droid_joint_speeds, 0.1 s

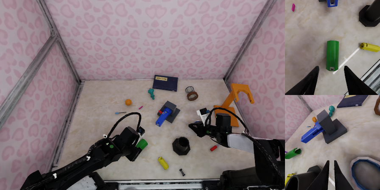R joints -1 83 24 14 -41 -3, 311 -201 67, 55 64 -54, 48 -76 -43, 12. L joints -46 59 33 -34 -2 -2, 181 127 91, 37 -33 -87, -68 -73 -1, 62. Camera -108 85 871, 63 -1 -78, -1 -100 0

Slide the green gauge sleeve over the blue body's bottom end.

[0.00, 0.00, 0.00, 0.00, 0.00, 0.00, 0.88, 0.01, -0.05, -0.10, 0.06, 0.01, 0.03, 0.33]
